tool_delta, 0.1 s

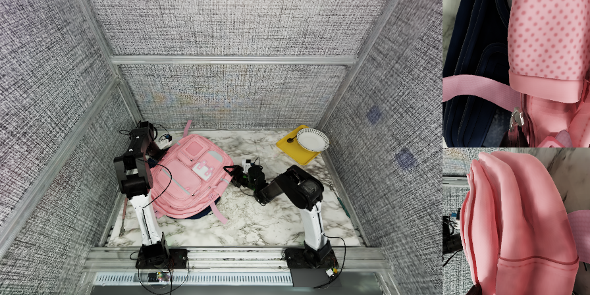R 31 821 514, -78 23 58, 22 97 -9, 56. L -332 813 594, 6 98 20, 82 6 -57, 5. Camera 886, 0 77 64, 100 0 0

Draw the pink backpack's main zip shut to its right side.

R497507501497500499459 L502501500500501501495
